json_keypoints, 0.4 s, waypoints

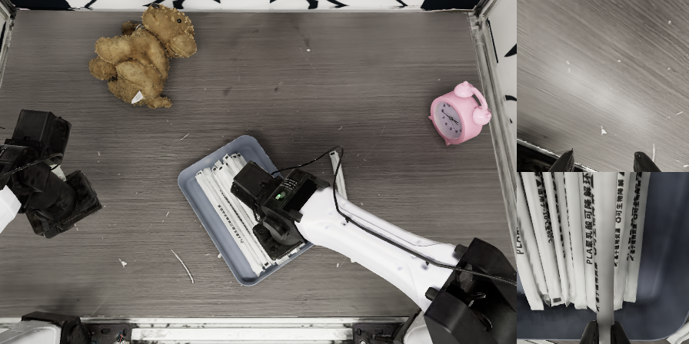R 184 -79 69, -3 -1 -100, 56 -83 0, 7. L 216 282 121, -2 0 -100, 55 -84 -1, 40. Camera 52 -29 843, 32 0 -95, 0 -100 0
{"right": {"points": [187.7, -77.5, 188.8, 176.6, -68.0, 68.9, 191.7, -90.5, 68.8]}, "left": {"points": [218.0, 282.1, 241.4, 232.2, 257.1, 121.1, 199.4, 307.3, 121.8]}}

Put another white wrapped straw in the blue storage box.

{"right": {"points": [188.5, -63.7, 154.8, 173.1, -45.5, 34.9, 199.2, -85.0, 34.9]}, "left": {"points": [217.6, 281.3, 241.3, 232.4, 256.9, 120.9, 200.1, 307.7, 121.7]}}
